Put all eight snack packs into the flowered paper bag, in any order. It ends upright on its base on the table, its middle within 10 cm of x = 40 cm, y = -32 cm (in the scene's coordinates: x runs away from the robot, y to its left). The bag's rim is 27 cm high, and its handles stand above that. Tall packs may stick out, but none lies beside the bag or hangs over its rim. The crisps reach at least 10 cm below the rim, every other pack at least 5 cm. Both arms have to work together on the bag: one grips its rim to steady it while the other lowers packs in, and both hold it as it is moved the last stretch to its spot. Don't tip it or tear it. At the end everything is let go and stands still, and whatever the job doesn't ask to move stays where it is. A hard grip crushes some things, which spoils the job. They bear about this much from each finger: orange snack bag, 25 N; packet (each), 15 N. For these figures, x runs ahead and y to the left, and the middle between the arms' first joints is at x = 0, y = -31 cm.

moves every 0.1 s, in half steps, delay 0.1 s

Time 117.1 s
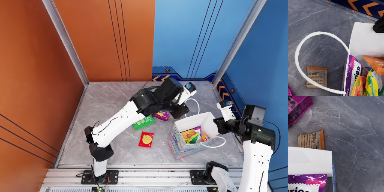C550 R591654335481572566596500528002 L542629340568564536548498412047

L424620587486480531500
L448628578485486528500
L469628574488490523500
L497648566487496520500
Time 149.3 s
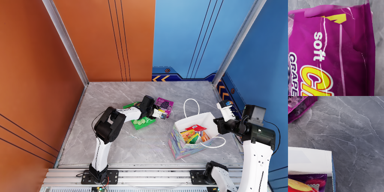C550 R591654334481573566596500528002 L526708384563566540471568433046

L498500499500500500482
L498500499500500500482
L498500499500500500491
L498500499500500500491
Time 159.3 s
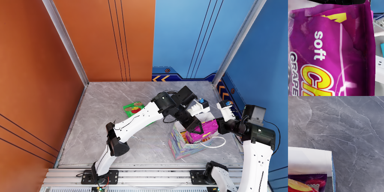C550 R591654334481573566596500528002 L563643314572563472516445418043

L489510495497498507490
L489510495497498507490
L489508495497500507490
L489508495498500505490
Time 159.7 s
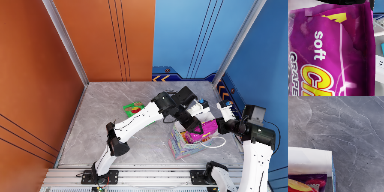C550 R591654334481573566596500528002 L563644314572564472518445419043

L493506497
L496502498
L496496498
L498496499
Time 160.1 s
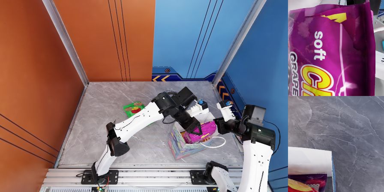C550 R591654334481573566596500528002 L562645314570565472519444419043

L498496499
L498496499
L498496499
L498494499
L498492499
L498492499
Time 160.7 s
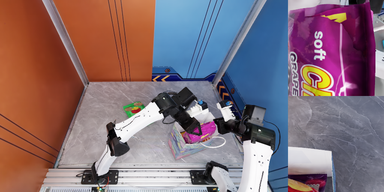C550 R591654334481573566596500528002 L562646314570566471519444419043

L498492499501500498526
L498492499501500498526
L500492500501500498518
L500496500
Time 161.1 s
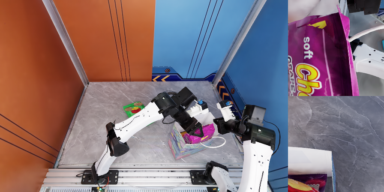C550 R591654334481573566596500528002 L561645313570565472519444419068

hold
hold
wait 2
L484472502503500499500
L465442504
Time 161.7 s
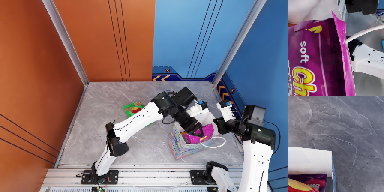C550 R591654334481573566596500528002 L561644313571565472519445419068

L440428513515502496500
L421452520522502501500
L400510543535500511500
L389524558551498507500
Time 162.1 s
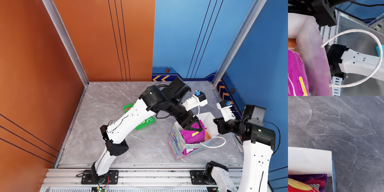C550 R591654334481573566596500528002 L551629314575562478513453413068

L385538572574498502500
L397534585593500493500
L416562601599500498500
L431588612600498507500
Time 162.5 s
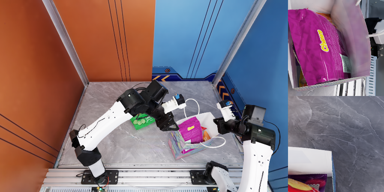C550 R591654334481573566596500528002 L529635321574567500514485402068

L442612616593496517500
L443622615588494524500
L439618609582492528500
L431612601579490529500
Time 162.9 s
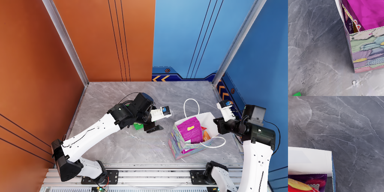C550 R591654334481573566596500528002 L517656332566570527513525404068

L425606589573490532500
L420604583568488534500
L416600572563488536500
L411598563557488539500
